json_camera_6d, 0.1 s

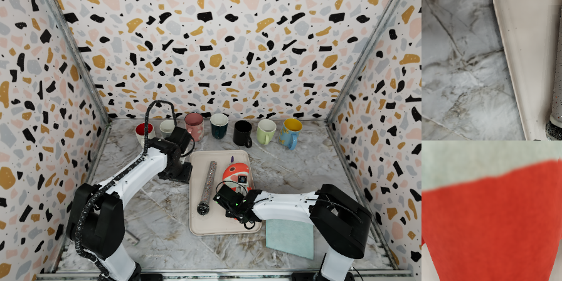R 107 252 899, 4 18 98, 100 8 -6, 43. L -117 133 859, 3 43 90, 98 16 -11, 59. Camera 882, 1 -64 -77
{"right": {"position": [0.107, 0.252, 0.899], "rotation": [0.088, -0.980, 0.177, 0.995, 0.080, -0.057], "gripper": 0.043}, "left": {"position": [-0.117, 0.133, 0.859], "rotation": [0.189, -0.887, 0.420, 0.981, 0.156, -0.113], "gripper": 0.059}}

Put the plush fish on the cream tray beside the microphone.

{"right": {"position": [0.106, 0.252, 0.899], "rotation": [0.089, -0.980, 0.178, 0.995, 0.080, -0.055], "gripper": 0.068}, "left": {"position": [-0.117, 0.133, 0.859], "rotation": [0.189, -0.887, 0.420, 0.981, 0.156, -0.113], "gripper": 0.059}}
